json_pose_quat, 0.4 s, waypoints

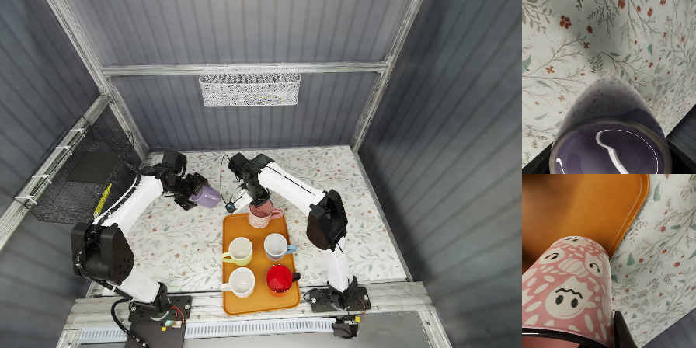R 325 -29 153, 19 1 -98, 84 52 17, 7. L 358 184 161, 31 -37 -88, 67 -57 48, 84. Camera -142 -37 874, 64 -2 -77, -4 -100 -1
{"right": {"position": [0.325, -0.029, 0.153], "rotation": [0.082, 0.486, 0.869, 0.051], "gripper": 0.007}, "left": {"position": [0.358, 0.184, 0.161], "rotation": [0.240, 0.885, 0.394, 0.065], "gripper": 0.084}}

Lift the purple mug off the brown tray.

{"right": {"position": [0.310, -0.060, 0.135], "rotation": [0.078, 0.469, 0.879, -0.046], "gripper": 0.000}, "left": {"position": [0.359, 0.178, 0.167], "rotation": [0.253, 0.884, 0.388, 0.070], "gripper": 0.043}}
